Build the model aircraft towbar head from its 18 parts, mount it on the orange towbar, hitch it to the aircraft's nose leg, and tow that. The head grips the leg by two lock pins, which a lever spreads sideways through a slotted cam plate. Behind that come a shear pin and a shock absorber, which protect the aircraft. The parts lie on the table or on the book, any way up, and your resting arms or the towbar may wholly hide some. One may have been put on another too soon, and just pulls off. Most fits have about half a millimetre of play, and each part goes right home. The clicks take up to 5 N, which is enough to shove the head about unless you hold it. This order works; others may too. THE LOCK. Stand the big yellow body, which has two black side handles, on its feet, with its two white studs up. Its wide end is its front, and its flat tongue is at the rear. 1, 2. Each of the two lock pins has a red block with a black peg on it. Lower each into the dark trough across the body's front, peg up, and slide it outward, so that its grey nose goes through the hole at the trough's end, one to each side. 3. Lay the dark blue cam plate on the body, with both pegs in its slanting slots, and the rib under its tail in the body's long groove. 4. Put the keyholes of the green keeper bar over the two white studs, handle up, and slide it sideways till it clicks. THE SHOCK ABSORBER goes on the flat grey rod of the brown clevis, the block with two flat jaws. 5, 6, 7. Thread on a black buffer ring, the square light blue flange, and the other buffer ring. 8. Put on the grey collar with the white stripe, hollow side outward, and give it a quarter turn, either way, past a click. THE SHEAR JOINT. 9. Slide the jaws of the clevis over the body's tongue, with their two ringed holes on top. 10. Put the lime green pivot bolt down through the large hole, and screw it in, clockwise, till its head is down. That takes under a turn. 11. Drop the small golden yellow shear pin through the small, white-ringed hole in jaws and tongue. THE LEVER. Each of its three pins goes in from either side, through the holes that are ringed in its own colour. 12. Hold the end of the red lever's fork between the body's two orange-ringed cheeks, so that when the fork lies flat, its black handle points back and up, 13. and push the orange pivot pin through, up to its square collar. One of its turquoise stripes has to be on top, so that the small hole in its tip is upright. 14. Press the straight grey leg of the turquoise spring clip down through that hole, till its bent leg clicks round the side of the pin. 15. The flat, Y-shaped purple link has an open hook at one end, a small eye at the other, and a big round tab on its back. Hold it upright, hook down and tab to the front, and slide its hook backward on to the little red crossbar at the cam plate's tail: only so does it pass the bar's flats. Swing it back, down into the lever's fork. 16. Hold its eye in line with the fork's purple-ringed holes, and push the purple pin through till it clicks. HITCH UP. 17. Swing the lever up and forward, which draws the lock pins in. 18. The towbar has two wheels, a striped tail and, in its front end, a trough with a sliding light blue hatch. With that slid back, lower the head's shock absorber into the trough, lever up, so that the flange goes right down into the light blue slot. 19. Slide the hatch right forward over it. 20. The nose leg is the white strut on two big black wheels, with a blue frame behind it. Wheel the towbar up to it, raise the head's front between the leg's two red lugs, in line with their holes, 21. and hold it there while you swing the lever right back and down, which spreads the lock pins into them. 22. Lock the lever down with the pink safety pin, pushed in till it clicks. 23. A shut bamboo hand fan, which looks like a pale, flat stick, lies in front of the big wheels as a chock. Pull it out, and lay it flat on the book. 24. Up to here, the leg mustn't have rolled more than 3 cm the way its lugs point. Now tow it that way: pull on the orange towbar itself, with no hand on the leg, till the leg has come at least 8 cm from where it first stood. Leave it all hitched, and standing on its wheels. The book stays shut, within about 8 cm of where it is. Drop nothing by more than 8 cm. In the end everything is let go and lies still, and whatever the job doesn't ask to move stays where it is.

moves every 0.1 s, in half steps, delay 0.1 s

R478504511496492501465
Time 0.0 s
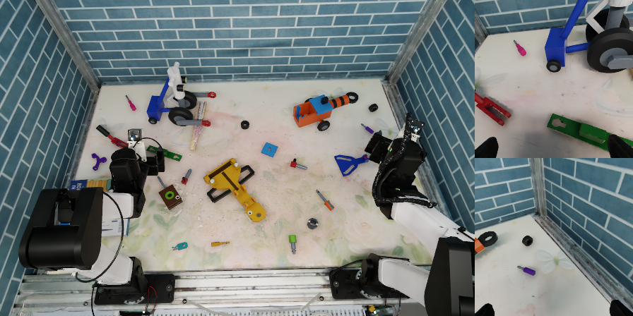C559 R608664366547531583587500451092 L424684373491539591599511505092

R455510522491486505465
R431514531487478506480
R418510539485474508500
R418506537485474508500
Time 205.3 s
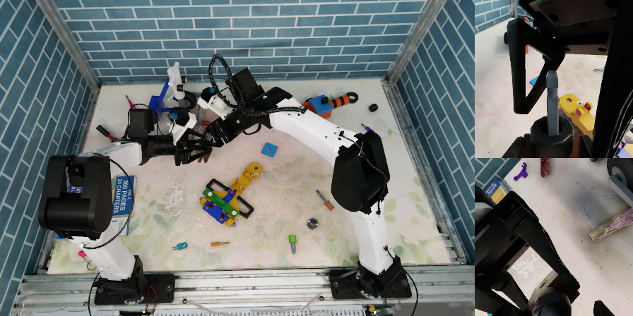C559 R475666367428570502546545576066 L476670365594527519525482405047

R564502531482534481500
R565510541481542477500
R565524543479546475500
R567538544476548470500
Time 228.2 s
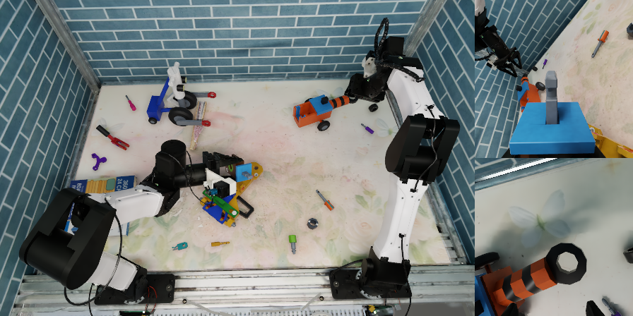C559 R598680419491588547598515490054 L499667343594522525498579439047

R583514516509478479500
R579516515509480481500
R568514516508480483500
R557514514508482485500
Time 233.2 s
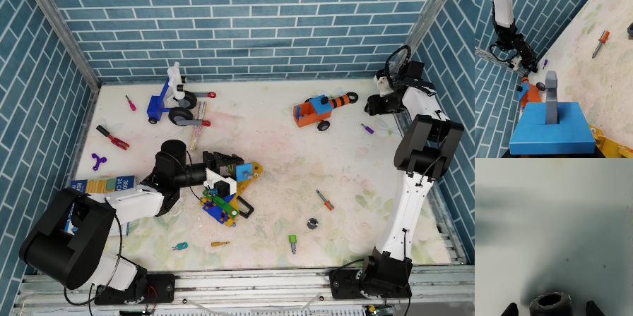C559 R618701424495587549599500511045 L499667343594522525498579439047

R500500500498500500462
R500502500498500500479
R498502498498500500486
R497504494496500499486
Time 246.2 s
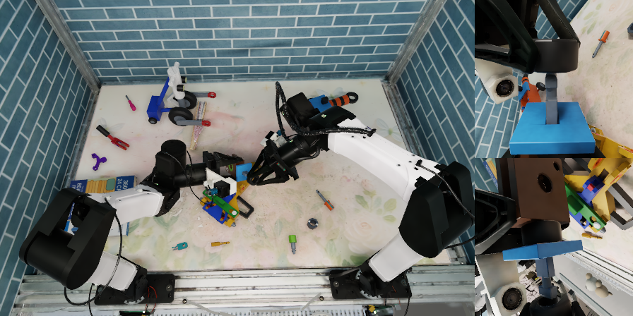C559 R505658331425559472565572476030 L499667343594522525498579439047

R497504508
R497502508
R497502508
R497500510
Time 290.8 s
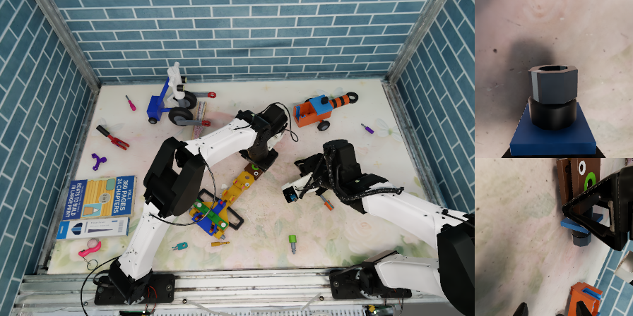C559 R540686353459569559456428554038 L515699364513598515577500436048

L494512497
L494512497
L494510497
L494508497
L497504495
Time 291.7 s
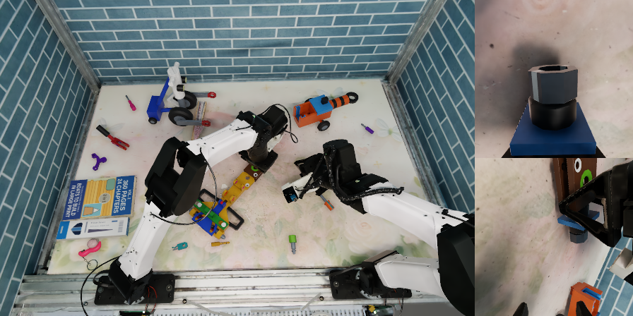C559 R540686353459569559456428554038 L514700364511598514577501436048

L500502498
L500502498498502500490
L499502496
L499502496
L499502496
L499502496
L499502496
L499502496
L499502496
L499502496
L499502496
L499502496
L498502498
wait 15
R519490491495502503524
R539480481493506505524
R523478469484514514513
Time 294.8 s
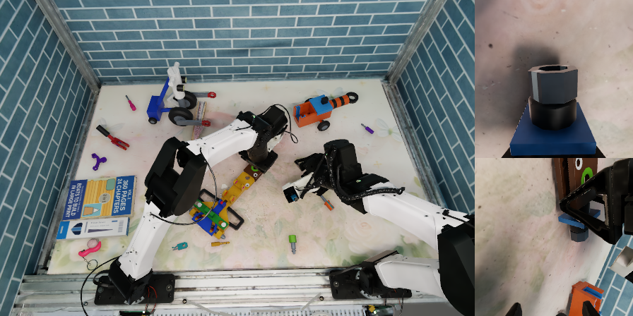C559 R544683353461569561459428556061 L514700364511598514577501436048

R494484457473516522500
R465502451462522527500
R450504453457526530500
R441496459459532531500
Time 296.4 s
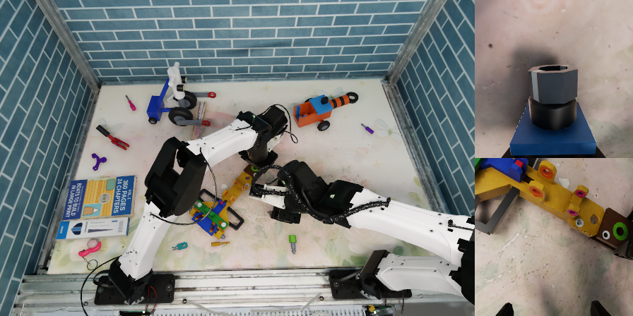C559 R516684325457584534528477593061 L514700364511598514577501436048

R450496453469558516500
R445500458472556514500
R446502468478552513500
R451502477482546510500
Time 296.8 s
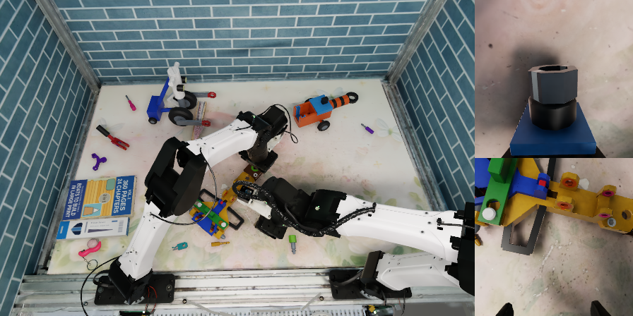C559 R508685316460587530549492587061 L514700364511598514577501436048

R463500487489538509500
R466498497495528507500
R469500504497520506500
R467502505501514504500
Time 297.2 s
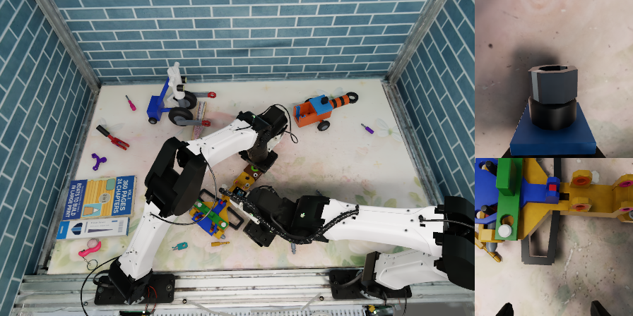C559 R504687314463588529560499580061 L514700364511598514577501436048

R467500507503510505500
R467496507503508506500
R464494509505508509500
R462492509505508509500
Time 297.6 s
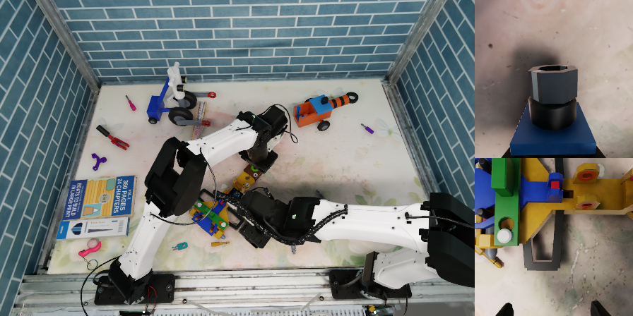C559 R502689313464589529562500578061 L514700364511598514577501436048

R463494507505506507500
R467490507505506507500
R472488510507504507500
R479488509507504507500
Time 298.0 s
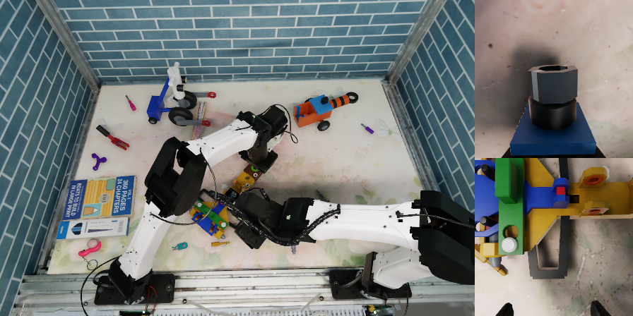C559 R500690313464589529563501577061 L514700364511598514577501436048

R479488509507504505500
R481488509507502505500
R481488507505502505500
R483490508505502505500
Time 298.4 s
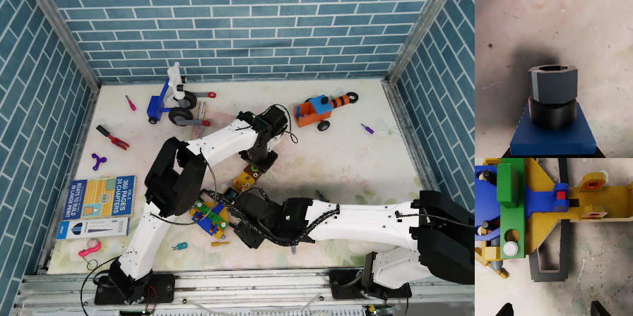C559 R499689314463588530564500577061 L514700364511598514577501436048

R489494507
R494498503
hold
hold
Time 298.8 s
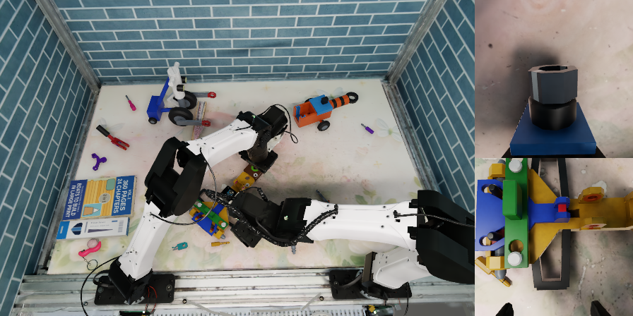C559 R497688314462587532564500576061 L514700364511598514577501436048

hold
hold
R495518505
R493532509
R492542511
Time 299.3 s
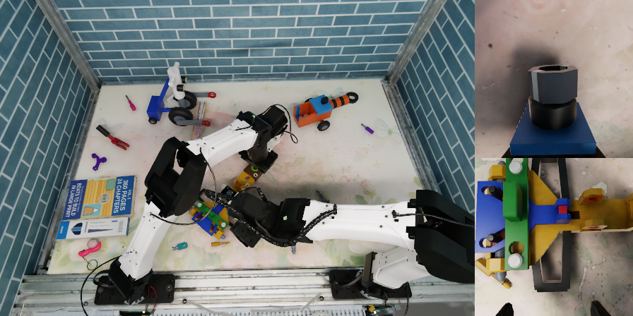C559 R496690315462587532564500576061 L514700364511598514577501436048

R497536510
R499534506
R503532505
R507534505
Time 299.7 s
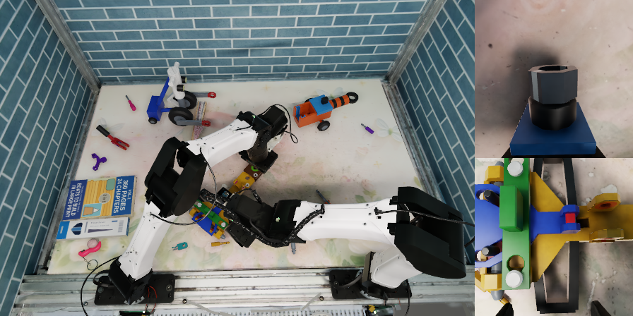C559 R493693316461586533564500576061 L514700364511598514577501436048

R512530504
R514528504
R514530504
R514532504
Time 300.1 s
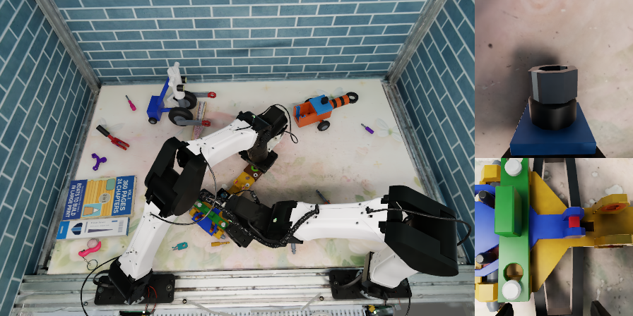C559 R492695317460585533565501576061 L514700364511598514577501436048

R514534502
R514528500
R516522500
R516518500
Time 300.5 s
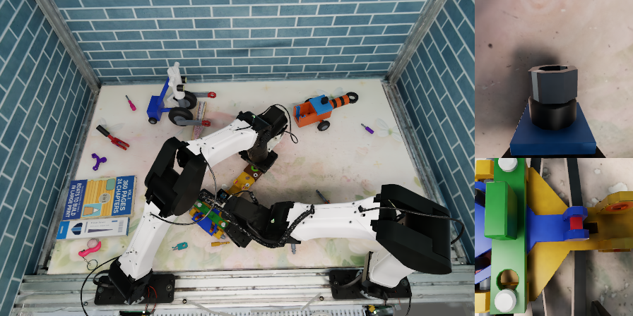C559 R492697317460586533565500576061 L514700364511598514577501436048

R518518501
R518518501
R518518499
R514514498
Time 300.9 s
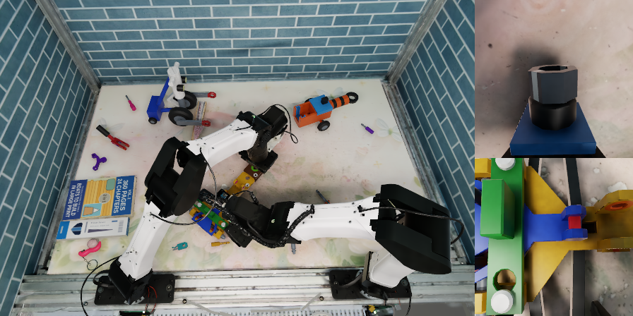C559 R493698317461586533565500576061 L514700364511598514577501436048

R507508495
R503504496
R502502498
hold
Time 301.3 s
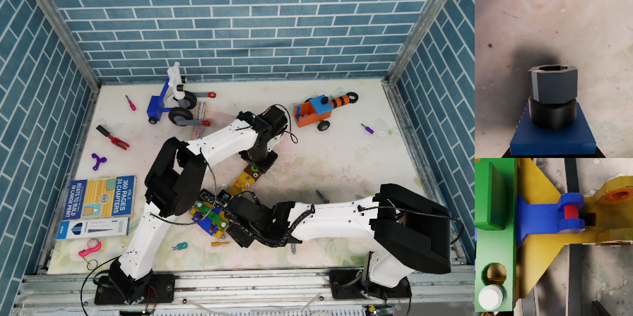C559 R494699317462587532564500577061 L514700364511598514577501436048

hold
hold
R502500498500502500464
R502500498500502500464
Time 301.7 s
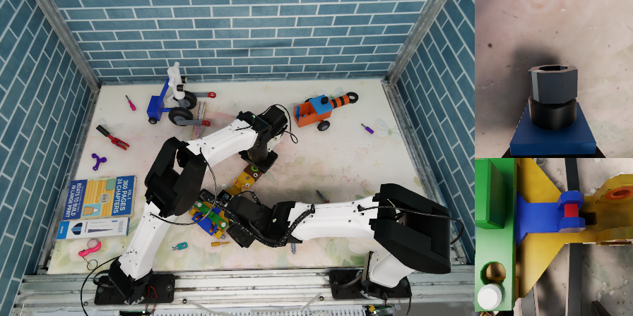C559 R494699317462587532564500577045 L514700363511598514577501436048

R502500500500502500481
R500500498500502500488
R500502498500500500488
R500500500500502500488
R500500498
R502500500
R502500500
hold
R505500507
R512500514500500500490
R516500516
R521500523
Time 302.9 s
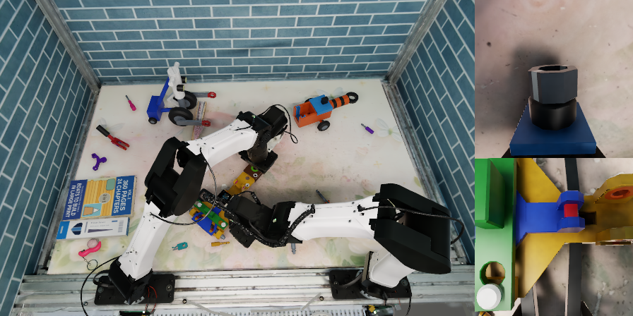C559 R494699317461586532563500577039 L514700363511598514577500436048

R524500528
R528500534
R527500536
R527500538502506498490
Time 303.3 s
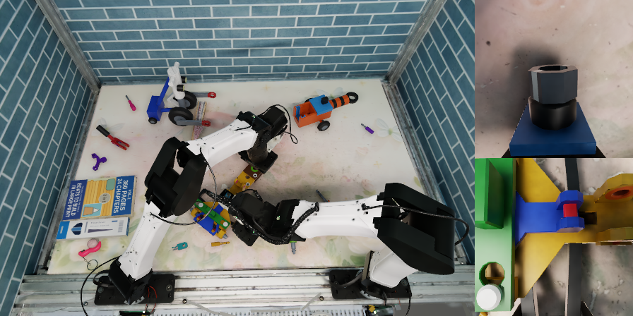C559 R496699318460587529561501579039 L514700363511598514576501436048

R527500538502508498490
R529500540502510498490
R530500543504510499490
R530502545504512499490
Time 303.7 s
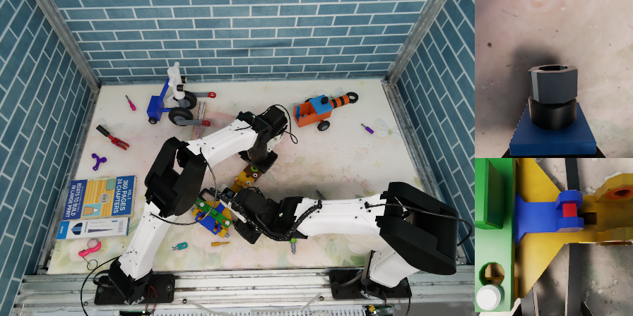C559 R497699319459587528558502581039 L514701364511598515576501436048

R528502542504514499490
R525502540504514499490
R525502540505516497490 L501498496
R525502540505516497490 L501498496
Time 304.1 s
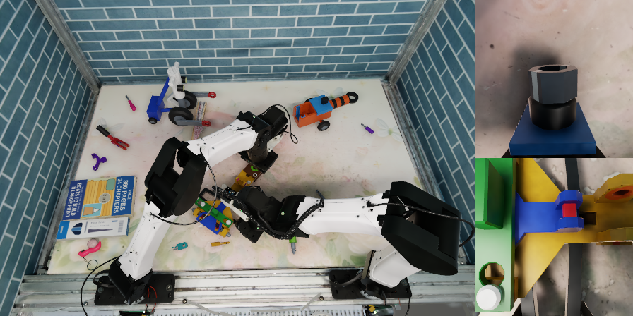C559 R497699319458587527558502582039 L514701364511598515577501436048

R525502540505516497490 L501498496
R525502540505516497490 L501498496
R525502540505516497490 L501498496
R525502540505516497490
R525502540505516497490
R525502540505516497490
R525502540505516497490
R525502540505516497490
R525502540505516497490
R525502540505516497490
R525502540505516497490
R525502540505516497490
R525502540505516497490
R518502531504514499490
R513500524502512498490
R509500519502512498490
R506500515502510498490
R503500510502510498490
R501500506502508498490
R498498502500508500490
R495498503500512500490
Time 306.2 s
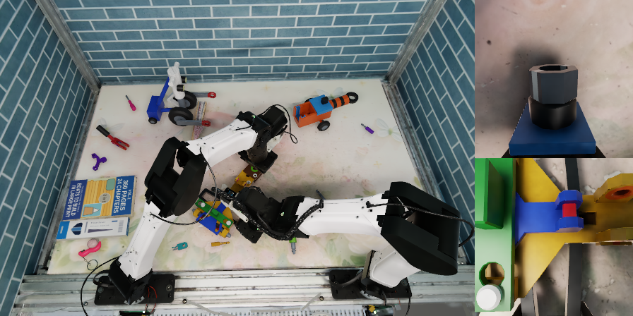C559 R497699319459587528558501582039 L514700363511599513577500436048

R493496505500514500490 L501500504
R495496507500514500490 L501500506
R497496508500514500490 L499500506
R497496510498512500490 L499500508
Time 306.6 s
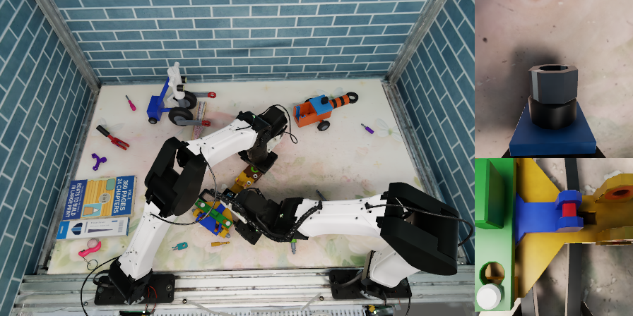C559 R497699318460587529559500581039 L514700362511599512577499436048

R499496510498512500490 L499500508
R499496510498510500490 L499500508
R499498506500508500490 L499500508
R499498504 L499500508
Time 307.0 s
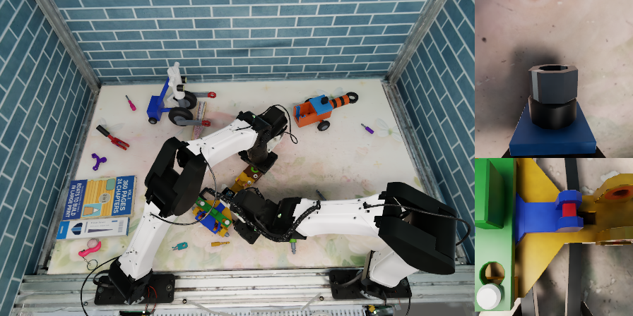C559 R497699319461587531563500578039 L514700362511599512577499436048

L499500508
L499500508
L499500508
L501500506
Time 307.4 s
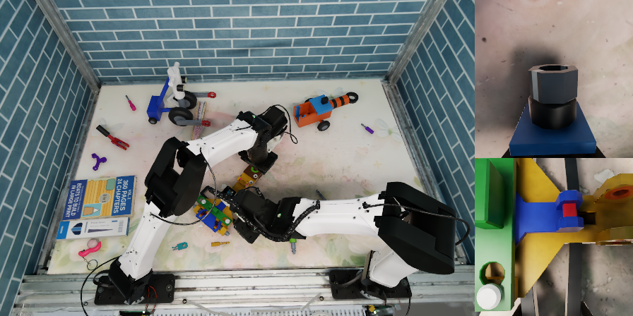C559 R497699319462587531564500577039 L514700362511599512577499436048

L501500506
L501500506
L501500506
L501500504
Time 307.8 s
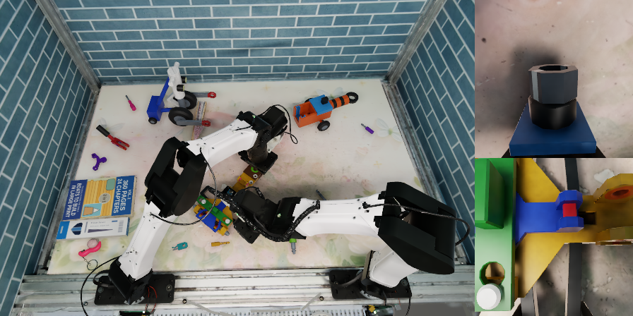C559 R497699319462587531564500577039 L514700362511599512576499436048

L501500504
L501500506
L499500506
L499500504
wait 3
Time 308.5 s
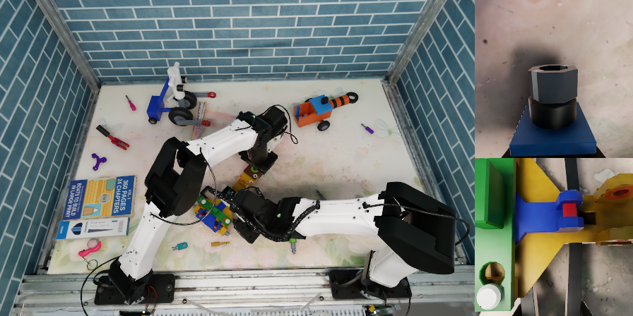C559 R497699319462587531564500577039 L514700363511599513576500436048

R503498506
R508498513502502500490
R514498518504502499490
R519498525
R519498525
R520498527
R522498531504506499490
R524498534506506499490
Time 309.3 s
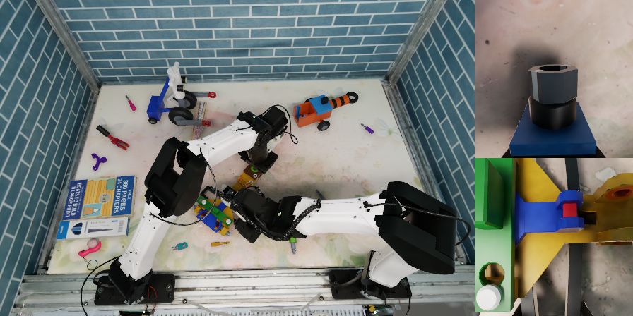C559 R498699319462588529562501578039 L514700363511598514576501436048

R525498538506508499490
R525498538506508501490
R525500540506508501490 L503500496
R523500538506506501490
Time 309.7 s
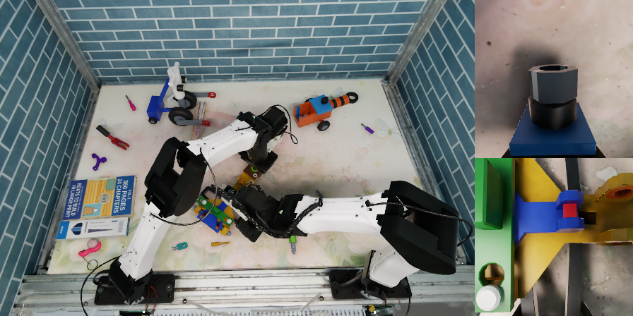C559 R498699320461588527561502580039 L514701363511598514577501436048

R520500533506506501490
R518500533508508503490
R518500533508510503490
R518500533508510503490
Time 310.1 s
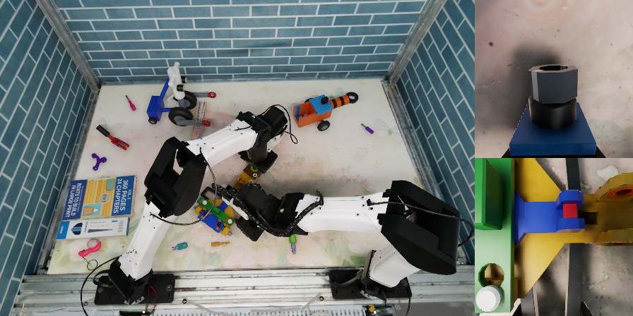C559 R498699320461588526560502580039 L514700364511598514577501436048

R515500534508510503490
R515500534508510503490
R515500534508510503490
R515500534508510503490
R515500534508510503490
R504500517504508501490 L498498502
R496500501502506500490 L495498503502500498490
R494500501 L497498504
R492500503502508498490
